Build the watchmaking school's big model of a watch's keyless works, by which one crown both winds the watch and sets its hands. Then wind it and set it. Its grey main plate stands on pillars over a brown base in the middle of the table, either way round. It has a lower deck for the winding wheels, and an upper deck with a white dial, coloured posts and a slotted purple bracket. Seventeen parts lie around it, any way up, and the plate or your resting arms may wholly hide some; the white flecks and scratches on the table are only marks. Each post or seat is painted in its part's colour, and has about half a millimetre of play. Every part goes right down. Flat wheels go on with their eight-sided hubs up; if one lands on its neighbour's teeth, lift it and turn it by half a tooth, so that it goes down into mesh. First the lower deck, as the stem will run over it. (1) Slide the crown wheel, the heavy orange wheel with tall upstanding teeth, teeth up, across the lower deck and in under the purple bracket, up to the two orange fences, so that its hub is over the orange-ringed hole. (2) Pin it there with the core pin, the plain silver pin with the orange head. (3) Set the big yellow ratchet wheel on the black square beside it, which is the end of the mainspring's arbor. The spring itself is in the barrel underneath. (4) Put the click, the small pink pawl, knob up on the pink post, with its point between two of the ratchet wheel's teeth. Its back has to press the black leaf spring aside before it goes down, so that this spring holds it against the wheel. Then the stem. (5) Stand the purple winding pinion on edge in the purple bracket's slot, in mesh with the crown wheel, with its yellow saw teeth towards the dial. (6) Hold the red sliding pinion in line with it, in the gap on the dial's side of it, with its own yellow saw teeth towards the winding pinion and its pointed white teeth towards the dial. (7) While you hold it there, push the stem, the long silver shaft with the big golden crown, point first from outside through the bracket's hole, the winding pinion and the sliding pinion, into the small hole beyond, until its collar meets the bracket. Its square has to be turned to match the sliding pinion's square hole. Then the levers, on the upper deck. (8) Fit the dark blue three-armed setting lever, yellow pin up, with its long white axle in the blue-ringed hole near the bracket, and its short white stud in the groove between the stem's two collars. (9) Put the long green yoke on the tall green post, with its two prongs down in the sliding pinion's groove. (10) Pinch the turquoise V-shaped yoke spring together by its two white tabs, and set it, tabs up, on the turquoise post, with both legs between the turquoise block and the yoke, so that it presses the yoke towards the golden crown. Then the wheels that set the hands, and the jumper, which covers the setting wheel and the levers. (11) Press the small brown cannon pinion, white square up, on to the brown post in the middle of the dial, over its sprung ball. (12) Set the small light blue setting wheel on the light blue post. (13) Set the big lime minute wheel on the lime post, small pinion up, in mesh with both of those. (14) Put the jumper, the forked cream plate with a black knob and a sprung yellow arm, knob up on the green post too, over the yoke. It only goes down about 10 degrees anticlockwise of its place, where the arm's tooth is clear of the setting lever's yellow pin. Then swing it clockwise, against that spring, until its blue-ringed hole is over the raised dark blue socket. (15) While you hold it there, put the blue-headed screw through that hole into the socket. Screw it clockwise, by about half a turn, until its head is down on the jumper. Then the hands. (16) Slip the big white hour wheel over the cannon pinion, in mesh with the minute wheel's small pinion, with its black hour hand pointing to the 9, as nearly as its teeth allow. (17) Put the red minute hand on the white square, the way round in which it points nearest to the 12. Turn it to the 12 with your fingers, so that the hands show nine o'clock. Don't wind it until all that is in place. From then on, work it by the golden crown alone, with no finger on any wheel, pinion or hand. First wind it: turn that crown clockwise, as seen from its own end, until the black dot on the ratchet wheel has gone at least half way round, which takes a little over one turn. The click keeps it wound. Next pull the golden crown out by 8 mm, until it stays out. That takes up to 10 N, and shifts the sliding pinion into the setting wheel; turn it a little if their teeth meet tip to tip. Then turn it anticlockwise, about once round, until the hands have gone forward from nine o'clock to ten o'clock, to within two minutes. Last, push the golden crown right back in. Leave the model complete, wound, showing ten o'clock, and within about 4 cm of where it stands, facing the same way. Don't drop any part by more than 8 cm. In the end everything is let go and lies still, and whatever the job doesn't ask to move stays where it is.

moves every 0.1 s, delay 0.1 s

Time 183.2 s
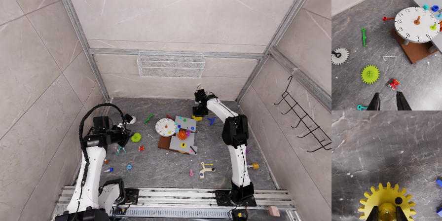C549 R566695413499595531600499508022 L460661350547567557577500437021

R507434481503491502490
R507436478502490502490
R502439471502490502490
R496441465502489502490
R490452457502490502490
